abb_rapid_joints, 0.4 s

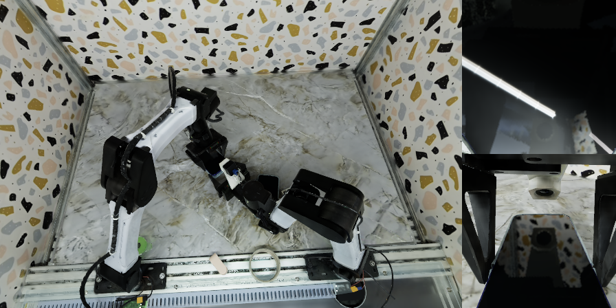R joints 54 119 31 76 14 3, 299 36 56, 76 62 -19, 63 -78 1, 74. L joints -29 131 113 -83 20 -65, 328 59 74, -30 -22 -93, 61 -79 -1, 75. Camera -8 10 775, 45 -1 -89, -5 -100 -1
T_ROB_R: MoveAbsJ [54.3,119.1,31.5,75.6,14.1,3.3], vmax, fine, tool0;
T_ROB_R: g_MoveTo 74.2;
T_ROB_L: MoveAbsJ [-29.5,130.9,113.4,-82.7,19.9,-65.0], vmax, fine, tool0;
T_ROB_L: g_MoveTo 74.5;

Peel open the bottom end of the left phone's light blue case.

T_ROB_R: MoveAbsJ [54.1,119.2,31.5,76.4,14.0,3.2], vmax, fine, tool0;
T_ROB_R: g_MoveTo 88.6;
T_ROB_L: MoveAbsJ [-29.5,130.8,113.5,-83.1,19.7,-64.9], vmax, fine, tool0;
T_ROB_L: g_MoveTo 34.4;
